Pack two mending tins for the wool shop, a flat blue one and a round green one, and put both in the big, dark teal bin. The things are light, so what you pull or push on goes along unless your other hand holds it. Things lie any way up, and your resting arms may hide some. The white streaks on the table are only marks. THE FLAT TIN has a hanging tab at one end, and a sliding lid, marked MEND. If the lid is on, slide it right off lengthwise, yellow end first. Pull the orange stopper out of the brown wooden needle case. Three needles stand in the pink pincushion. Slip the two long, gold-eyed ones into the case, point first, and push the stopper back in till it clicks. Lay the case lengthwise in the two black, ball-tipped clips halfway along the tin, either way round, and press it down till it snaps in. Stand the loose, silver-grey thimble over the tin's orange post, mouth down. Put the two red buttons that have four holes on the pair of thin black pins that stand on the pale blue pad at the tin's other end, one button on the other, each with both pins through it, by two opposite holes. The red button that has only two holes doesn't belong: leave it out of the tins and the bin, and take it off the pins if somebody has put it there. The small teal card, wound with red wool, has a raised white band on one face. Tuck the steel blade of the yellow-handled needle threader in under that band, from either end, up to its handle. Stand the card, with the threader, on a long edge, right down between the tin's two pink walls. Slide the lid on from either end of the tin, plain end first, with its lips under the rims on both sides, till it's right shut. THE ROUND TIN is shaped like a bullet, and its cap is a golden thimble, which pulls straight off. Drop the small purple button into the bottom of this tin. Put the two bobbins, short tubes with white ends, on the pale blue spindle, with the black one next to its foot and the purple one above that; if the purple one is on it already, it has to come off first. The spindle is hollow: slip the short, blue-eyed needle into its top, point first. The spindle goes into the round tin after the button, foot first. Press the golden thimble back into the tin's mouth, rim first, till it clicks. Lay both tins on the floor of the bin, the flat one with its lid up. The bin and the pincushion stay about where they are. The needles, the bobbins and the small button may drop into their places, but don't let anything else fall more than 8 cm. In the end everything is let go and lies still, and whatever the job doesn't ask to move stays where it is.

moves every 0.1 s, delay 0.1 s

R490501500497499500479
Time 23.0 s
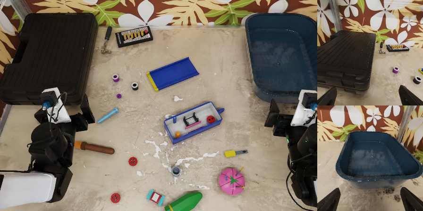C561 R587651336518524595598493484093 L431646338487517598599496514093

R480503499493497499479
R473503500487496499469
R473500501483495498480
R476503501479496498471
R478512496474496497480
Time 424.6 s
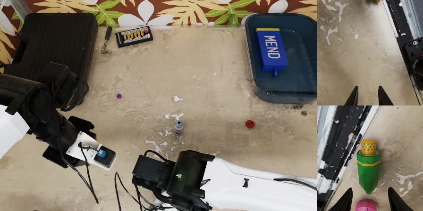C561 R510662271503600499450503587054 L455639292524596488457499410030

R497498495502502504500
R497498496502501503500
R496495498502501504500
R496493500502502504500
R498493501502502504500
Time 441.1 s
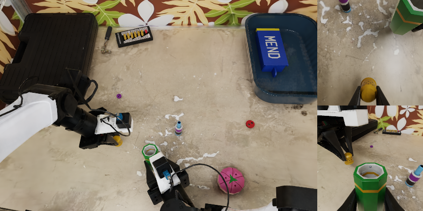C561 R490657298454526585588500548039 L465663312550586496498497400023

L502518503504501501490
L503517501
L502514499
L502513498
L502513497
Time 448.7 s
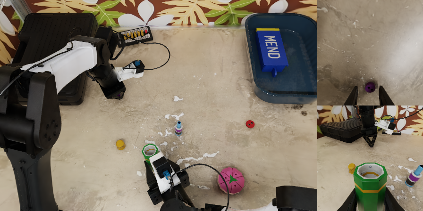C561 R490657298454526585588500548039 L460674357512599506548500412032

L501506496
L501505497499501500478
L500502499500501500478
L500501500500500500489
L500501499500500500495
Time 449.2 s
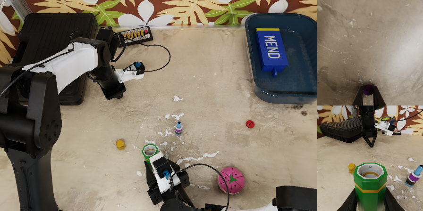C561 R490657298454526585588500548039 L460675357512599506547500412015

L500501498499500500495
L500501498499500500495
L500501498499500500505
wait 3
L502489496
L504477493
L510470481498501499500
L516463470497502498500
L520457465498502497500
L514461476500501496500
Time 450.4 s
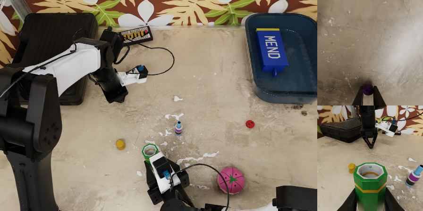C561 R490657298454526585588500548039 L464670348511599500544495410015

L514463477500500495500
L515466473499500494500
L518464465497500494500
L517466474499501495500
L518465475499501494500
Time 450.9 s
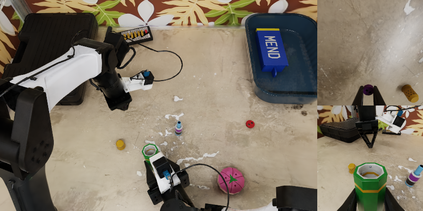C561 R490657298454526585588500548039 L470663338514599496541491409015

L517466472498500494500
L519464464496500494500
L515468472498500494500
L515467471498500494500
L515468469497500494500
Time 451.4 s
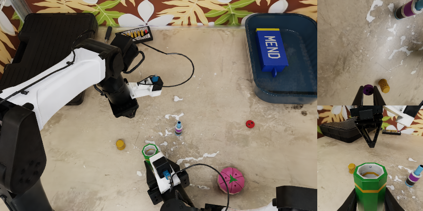C561 R490657298454526585588500548039 L475657329517598492538486408015

L518466463496500494500
L516469471497500494500
L515469469497500494500
L515469467496500494500
L518466462496500494500
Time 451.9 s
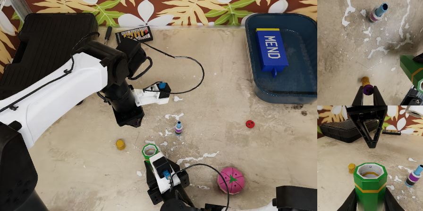C561 R490657298454526585588500548039 L480650318519597487535481408015

L515470469497500494500
L512472471497499494500
L510476473497498495500
L510476473497499495500
L512476474497500495500
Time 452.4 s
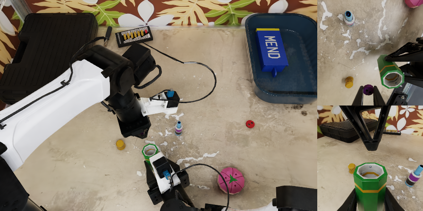C561 R490657298454526585588500548039 L486645307522596482531476408015

L509477478498499495500
L505480485499498496500
L503486490500498496500
L502491492500498496500
L502494493500498496500
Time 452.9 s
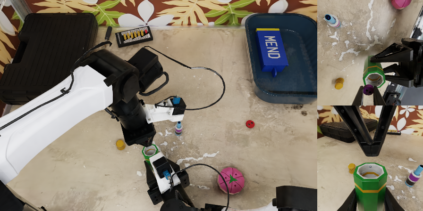C561 R490657298454526585588500548039 L488644302522595479531473409015

L504494495502498495500
L506493497503499495500
L507493497503499494500
L507490499503499494500
L505488499503499494500
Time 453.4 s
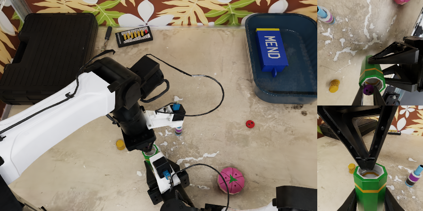C561 R490657298454526585588499548039 L488647300521595478531472409015

L505486500503499495500
L505486500503499495500
L505486500503499495500
L504486500503499495500
L504487499502499496500
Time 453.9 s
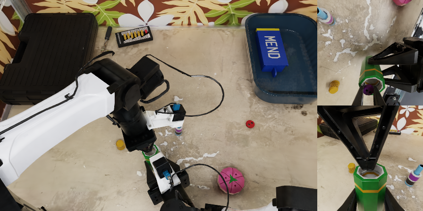C561 R490657298454526585588499548039 L489646300523595479531472409015

L502491500501499497500
L502496500
L501498501
L500498501
L500498501
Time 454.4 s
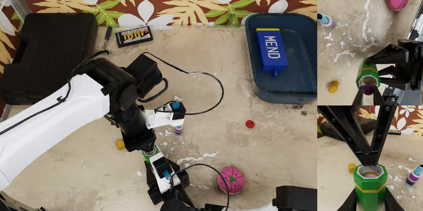C561 R490657298454526585588500548039 L489643300526595480531472409015

L500499501
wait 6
L499503499
L500506498
L500507498
L500507498
L499507497
L499506497
L499506497
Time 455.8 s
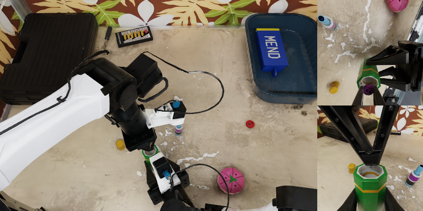C561 R490657298454526585588500548039 L489644300526595480532472409015

L500504498500501500514
L500502499501501500508
hold
hold
hold
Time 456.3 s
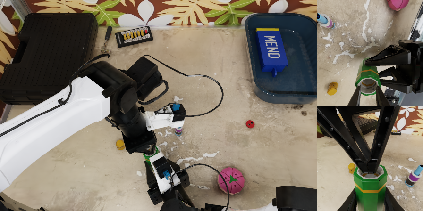C561 R490657298454526585588500548039 L489645300526595480531472409023

hold
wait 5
L498491503
L496481506
L502478513503498500500
L509480520505498500500
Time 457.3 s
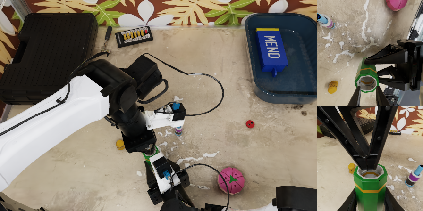C561 R490657298454526585588500548039 L490640301528595483530474408023

L516495527507495502500
L521508533509492504500
L525517535510490505500
L528518537512490504500
L528514539513490503500
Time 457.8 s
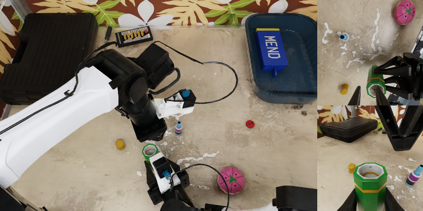C561 R490657298454526585588500548039 L497642309525597493536484408023

L525511538513490502500
L521510534511491501500
L517509529509492501500
L515509524507493501500
L513509520506495500500
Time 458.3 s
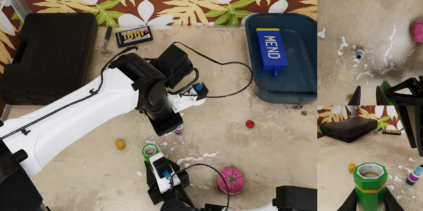C561 R490657298454526585588500548039 L503645317523597506544495410023

L512510517505496500500
L510510516504497500500
L509513515503497501500
L509514514502497501500
L508513512502497501500
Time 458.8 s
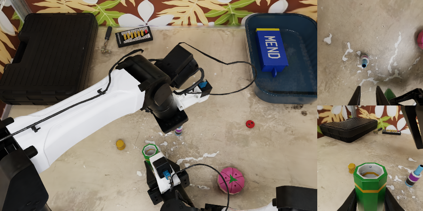C561 R490657298454526585588500548039 L506647320523597510546498411023

L507509510502498501500
L506507509
L505507508
L505507508
L505507508
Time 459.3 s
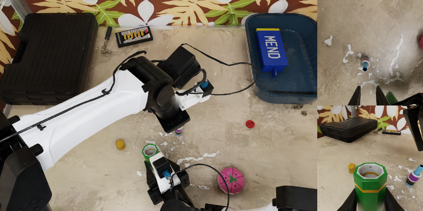C561 R490657298454526585588500548039 L507648320523597511546499411023

L504505507
L503501505
L502497503
L502497502
hold
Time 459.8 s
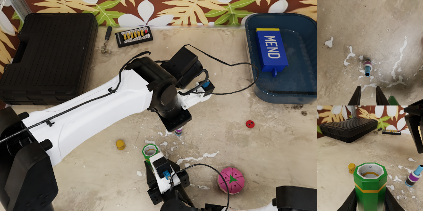C561 R490657298454526585588500548039 L508650322522597512547500412023

hold
L499501499
L499502499
L499502499
L499502499
L499502499
L499501499
L499502499
L499502499
L501510500499499500500
L502516502
L503518502500498501500
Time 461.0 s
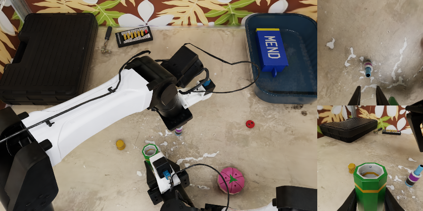C561 R490657298454526585588500548039 L508651323522597512548500412023

L502519501
L502516501
L501514501
L500511501
L500511501
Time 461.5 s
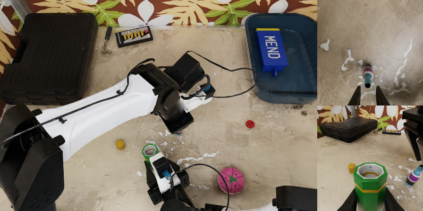C561 R490657298454526585588500548039 L509656323522597512548500412023

L500511501
L500512500
L499513500
L499510499
L499506499
